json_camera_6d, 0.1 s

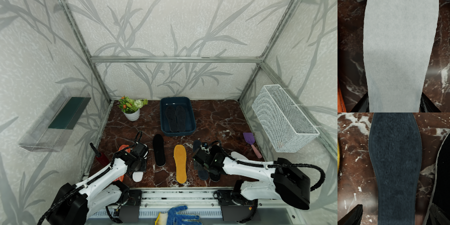R 207 302 837, 0 25 97, 100 -2 1, 86. L -176 321 815, -1 46 89, 100 0 2, 58. Camera 878, 0 -64 -77
{"right": {"position": [0.207, 0.302, 0.837], "rotation": [-0.019, -0.969, 0.246, 1.000, -0.018, 0.009], "gripper": 0.086}, "left": {"position": [-0.176, 0.321, 0.815], "rotation": [-0.009, -0.889, 0.458, 1.000, -0.003, 0.015], "gripper": 0.058}}

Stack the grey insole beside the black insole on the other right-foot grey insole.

{"right": {"position": [0.205, 0.299, 0.836], "rotation": [-0.010, -0.974, 0.225, 1.000, -0.008, 0.011], "gripper": 0.086}, "left": {"position": [-0.172, 0.322, 0.815], "rotation": [-0.005, -0.887, 0.461, 1.000, -0.008, -0.005], "gripper": 0.043}}
